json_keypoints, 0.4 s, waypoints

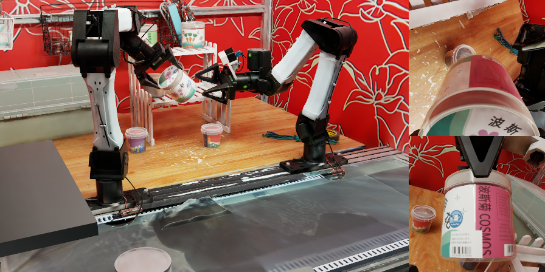R 241 -56 214, 18 98 0, 92 -16 35, 90. L 250 54 249, 13 -73 -68, -34 -67 66, 83. Camera -1078 549 550, 86 -40 -33, -42 -91 0
{"right": {"points": [219.8, -174.2, 214.8, 190.2, -47.1, 195.2, 291.8, -65.2, 233.7]}, "left": {"points": [234.7, 140.6, 329.8, 232.8, 18.7, 282.7, 267.4, 88.4, 214.6]}}

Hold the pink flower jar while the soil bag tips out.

{"right": {"points": [218.8, -174.2, 217.5, 188.3, -46.9, 198.1, 290.6, -65.0, 238.1]}, "left": {"points": [233.6, 141.2, 331.4, 234.2, 23.7, 280.2, 264.6, 84.2, 220.9]}}
